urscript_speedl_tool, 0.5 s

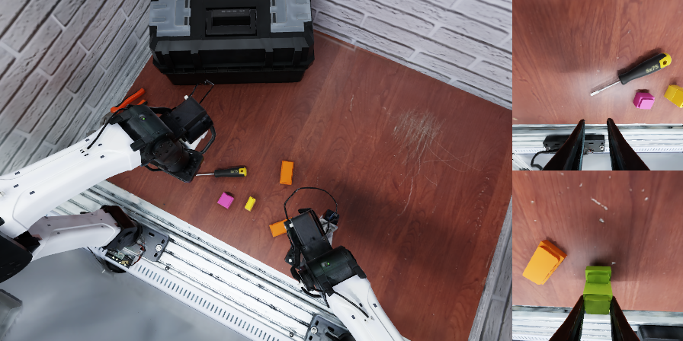R 116 715 -51, -1 100 3, 88 2 -48, 31. L -176 658 156, -1 100 0, 90 1 -45, 28. Camera 754, -1 97 22, 100 1 0

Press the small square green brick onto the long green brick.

speedl(in_tool([0.000, 0.000, 0.000, 0.00, -0.01, 0.00]), a=5) # right
rq_move(255) # right
speedl(in_tool([0.000, 0.000, 0.000, 0.00, 0.00, 0.00]), a=5) # left
rq_move(172) # left
